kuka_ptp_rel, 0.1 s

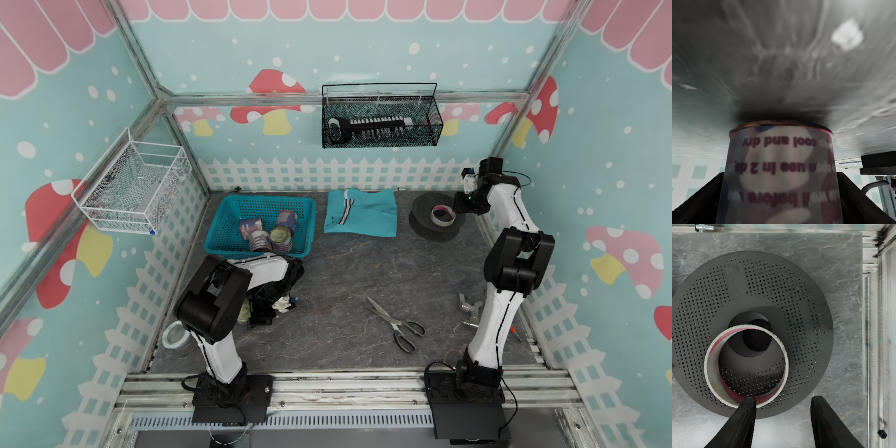R joints -12 126 117 -54 -7 -12, 528 -403 145, 46 1 -89, 1 -100 0, 36. L joints -27 103 54 -69 -29 40, 196 295 45, -16 62 -77, -96 -28 -2, 74. Camera -118 42 881, 62 -1 -79, -1 -100 1

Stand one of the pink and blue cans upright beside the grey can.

R: GRIP(35.6)
L: PTP_REL {A1 0.05, A2 -0.02, A3 0.01, A4 -0.06, A5 0.08, A6 0.06}
L: GRIP(33.3)
